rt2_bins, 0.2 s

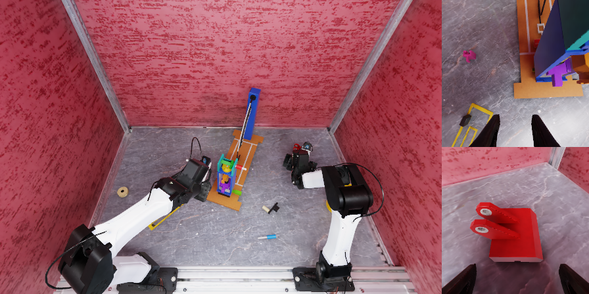R 498 -335 37, 78 -36 -52, -41 -91 1, 88. L 292 129 153, 56 -21 -80, -41 -91 -5, 34. Camera -127 61 893, 64 -1 -77, 0 -100 1

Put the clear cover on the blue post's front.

0 128 128 128 128 128 128 1 129 143 121 137 140 122 155
